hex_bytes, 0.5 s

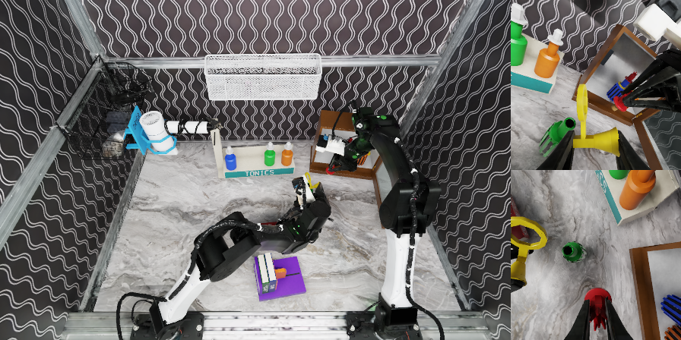R 264 725 591, -42 90 13, 30 0 95, 15. L 194 746 515, 24 15 96, 82 -56 -12, 41. Camera 888, -1 78 62, 100 1 0

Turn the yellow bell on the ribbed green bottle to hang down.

800800800800800800FFF84778E7A86A56F2C299F7
